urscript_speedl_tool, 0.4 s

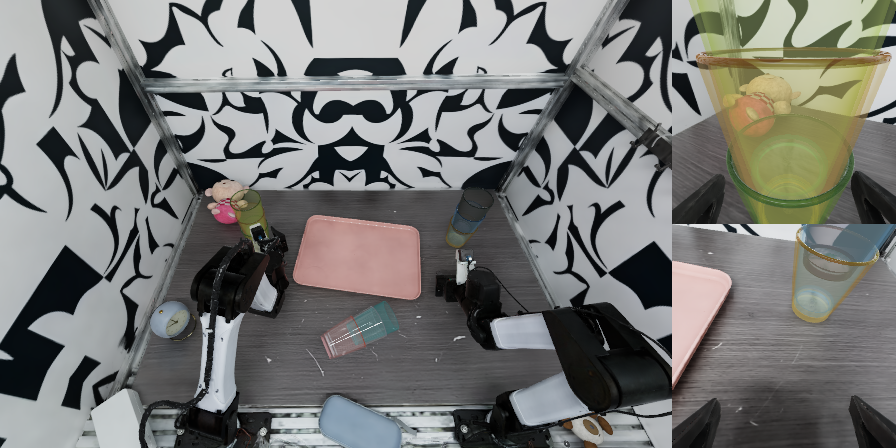R 349 756 423, 7 50 86, 99 -15 0, 90. L -237 733 539, -45 3 89, 89 0 45, 90. Camera 802, 0 78 62, 100 0 0

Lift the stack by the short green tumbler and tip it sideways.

speedl(in_tool([0.000, 0.000, 0.000, 0.00, 0.00, 0.00]), a=5) # right
rq_move(0) # right
speedl(in_tool([0.002, 0.000, 0.030, 0.00, 0.03, -0.01]), a=5) # left
rq_move(0) # left
